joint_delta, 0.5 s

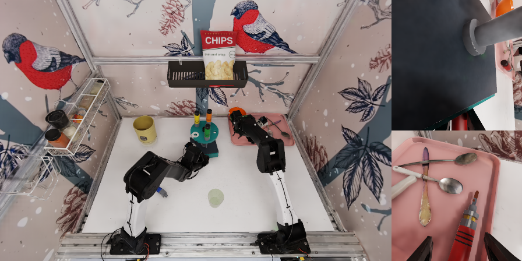R joints 15 151 135 -66 50 78, 541 -307 54, 26 -73 -63, -94 -34 2, 60. L joints -36 116 54 27 5 -61, 399 0 27, 61 -54 -58, 10 -67 73, 16. Camera -131 57 885, 65 0 -76, 0 -100 0

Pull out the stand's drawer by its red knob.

R500500500500500500499 L428440390557441459497
